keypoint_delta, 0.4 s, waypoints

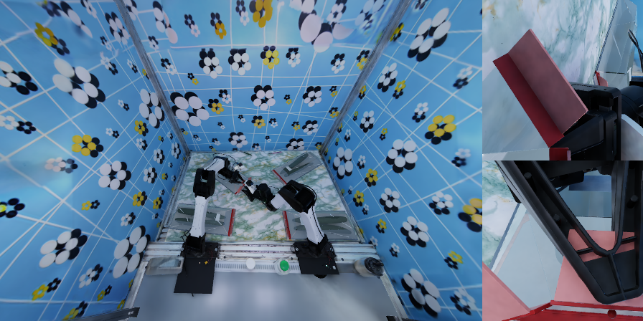R -10 889 494, -77 33 55, 59 2 81, 28. L -18 839 522, 85 41 -33, 32 -90 -28, 1. Camera 915, -3 76 65, 100 4 0

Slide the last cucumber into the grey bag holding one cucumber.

R549439457489560432564563532 L524467485446603560438583565
